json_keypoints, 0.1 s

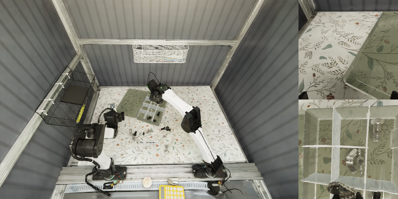R 487 5 125, 47 2 -88, -29 -94 -18, 18. L 399 327 81, 89 19 -42, 16 -98 -9, 94. Camera -129 71 877, 63 -1 -77, -2 -100 0
{"right": {"points": [430.6, 2.2, 230.7, 492.7, 22.9, 128.4, 481.5, -12.9, 121.4]}, "left": {"points": [291.9, 304.2, 130.5, 408.1, 270.5, 75.6, 389.4, 382.5, 85.8]}}

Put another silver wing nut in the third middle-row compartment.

{"right": {"points": [449.3, 2.9, 229.5, 516.9, 23.4, 131.9, 511.5, 5.0, 126.4]}, "left": {"points": [291.9, 304.3, 130.5, 408.2, 270.7, 75.7, 389.4, 382.7, 85.9]}}
